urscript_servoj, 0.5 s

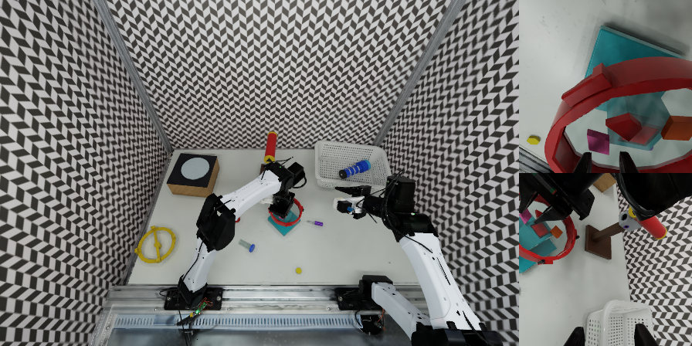R joints -2 53 52 -36 -42 -86, 274 -200 263, 62 64 -45, 64 -8 77, 38. L joints -47 122 113 -76 8 -109, 278 -26 116, -7 -16 -99, 88 -47 1, 22. Camera -118 68 881, 62 0 -79, 0 -100 0
servoj([-0.0400, 0.9207, 0.9113, -0.6257, -0.7306, -1.5003]) # right
rq_move(152) # right
servoj([-0.8194, 2.1358, 1.9779, -1.3341, 0.1402, -1.9107]) # left
rq_move(194) # left

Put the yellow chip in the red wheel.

servoj([0.3540, 1.0280, 0.8949, -0.9933, -0.4639, -1.6589]) # right
rq_move(119) # right
servoj([-0.6803, 1.9415, 1.8841, -1.4765, -0.0570, -1.7211]) # left
rq_move(113) # left
